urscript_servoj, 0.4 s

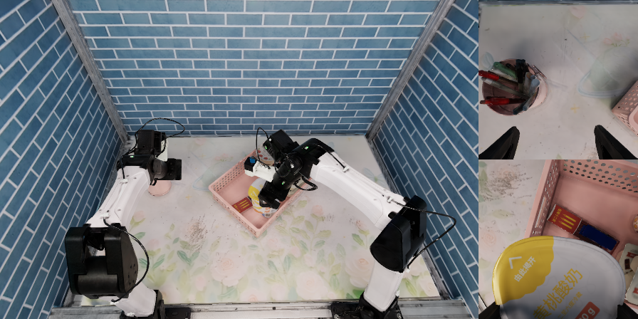R joints 39 106 103 -69 -7 -23, 315 -34 192, 15 29 -95, 88 -48 -1, 86. L joints 0 91 75 -39 0 0, 417 303 181, 57 -1 -82, -1 -100 0, 77. Camera -115 77 874, 64 -2 -77, -2 -100 1
servoj([0.6815, 1.8478, 1.7933, -1.1994, -0.1274, -0.4021]) # right
rq_move(18) # right
servoj([0.0078, 1.5886, 1.3153, -0.6820, 0.0052, 0.0052]) # left
rq_move(41) # left

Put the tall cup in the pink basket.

servoj([0.6866, 1.8431, 1.7835, -1.1563, -0.1547, -0.4467]) # right
rq_move(55) # right
rq_move(40) # left
